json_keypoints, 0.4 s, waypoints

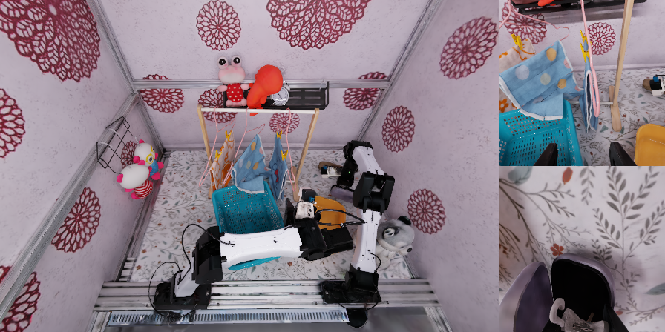R 442 -394 47, -16 2 -99, 90 -41 -15, 32. L 221 -91 292, 96 7 -26, 4 -99 -10, 46. Camera -129 63 896, 64 0 -76, -1 -100 0
{"right": {"points": [460.6, -396.8, 165.6, 418.4, -383.2, 51.1, 465.6, -404.7, 43.1]}, "left": {"points": [105.3, -98.7, 323.2, 222.1, -123.7, 288.3, 219.4, -57.9, 294.7]}}

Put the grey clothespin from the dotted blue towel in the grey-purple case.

{"right": {"points": [462.0, -397.6, 164.5, 421.9, -385.4, 49.8, 462.6, -404.0, 42.6]}, "left": {"points": [105.3, -98.7, 323.2, 222.1, -123.4, 288.4, 219.4, -58.2, 294.6]}}
